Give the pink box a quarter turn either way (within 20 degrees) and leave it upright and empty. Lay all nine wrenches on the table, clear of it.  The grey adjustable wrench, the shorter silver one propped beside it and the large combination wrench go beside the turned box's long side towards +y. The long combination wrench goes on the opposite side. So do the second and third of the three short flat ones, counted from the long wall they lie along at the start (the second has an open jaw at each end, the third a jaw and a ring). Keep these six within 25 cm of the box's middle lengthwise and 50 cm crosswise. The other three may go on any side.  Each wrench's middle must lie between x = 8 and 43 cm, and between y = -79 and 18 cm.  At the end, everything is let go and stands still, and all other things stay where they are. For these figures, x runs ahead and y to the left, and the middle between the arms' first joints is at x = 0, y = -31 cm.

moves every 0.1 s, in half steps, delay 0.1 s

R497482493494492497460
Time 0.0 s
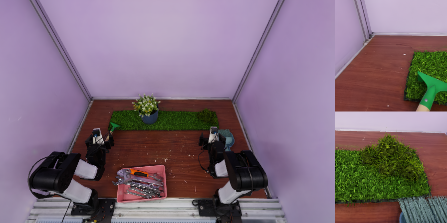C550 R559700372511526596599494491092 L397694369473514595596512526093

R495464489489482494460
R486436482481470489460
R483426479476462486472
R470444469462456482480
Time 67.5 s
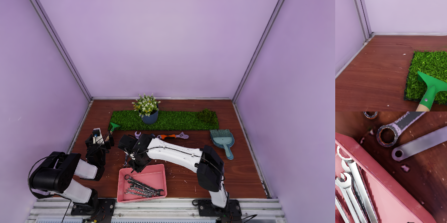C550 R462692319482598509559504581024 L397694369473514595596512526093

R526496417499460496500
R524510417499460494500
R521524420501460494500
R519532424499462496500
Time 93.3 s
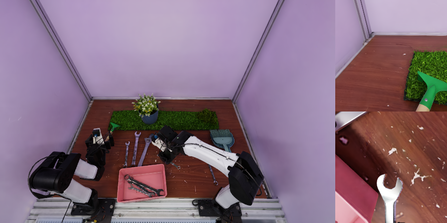C550 R494697334471595512568512573010 L397694369473514595596512526093

R545482553515510508491
R544482559517510510491
R555488570517512510491
R540486556517510510491
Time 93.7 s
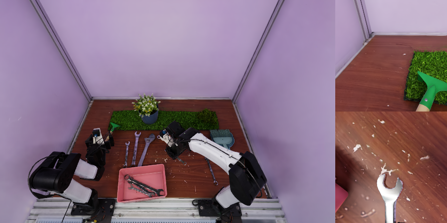C550 R504699342474595516574509567010 L397694369473514595596512526093

R536486556517506510491
R538492560517506510491
R551498570517510508491
R538498558515508508491
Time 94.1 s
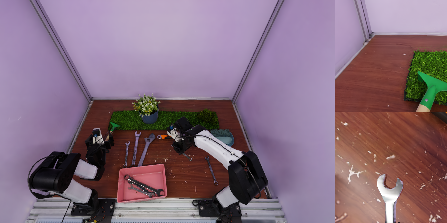C550 R512700349476595521578506563010 L397694369473514595596512526093

R535502555513506508491
R538504560513506508491
R553508570513508508491
R540502560513506508491
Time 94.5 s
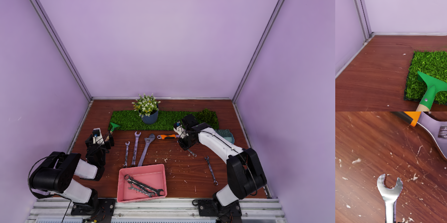C550 R520704357478595523581505558010 L397694369473514595596512526093

R536498560515504508491
R535496564517504508491
R546498575517508508491
R537492568517508508491
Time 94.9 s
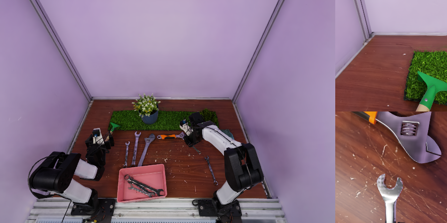C550 R529708363480595523584504554010 L397694369473514595596512526093

R536488574519506507491
R537482580523506507491
R546486589523508507491
R540484576521508507491
